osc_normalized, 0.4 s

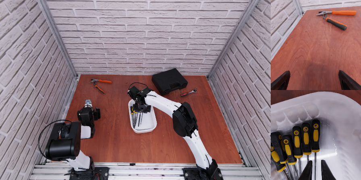R 379 8 43, 23 -8 -97, -15 -99 4, 14. L 371 373 55, 83 30 -47, 24 -95 -19, 85. Camera -118 66 886, 63 0 -78, 0 -100 1

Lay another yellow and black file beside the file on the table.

[-0.015, -0.010, -0.090, 0.010, -0.003, -0.015, 0.68, 0.000, 0.000, 0.000, 0.000, 0.000, 0.000, -1.00]
